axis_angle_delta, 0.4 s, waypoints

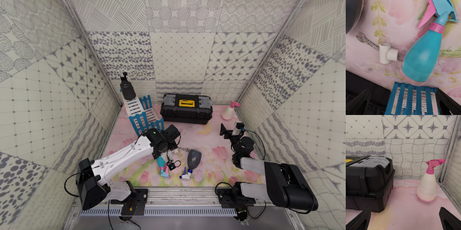R 376 -325 179, 100 0 -2, 0 -100 0, 94. L 214 103 161, 25 -7 -97, -40 90 -17, 92. Camera -46 61 801, 64 0 -77, 0 -100 0

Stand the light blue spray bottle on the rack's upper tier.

right position: -0.1 0.0 0.0; rotation: -0.63 0.75 0.21 0.1; gripper: 9.4
left position: -2.8 1.4 -2.4; rotation: 0.93 0.07 -0.35 13.7; gripper: 9.3
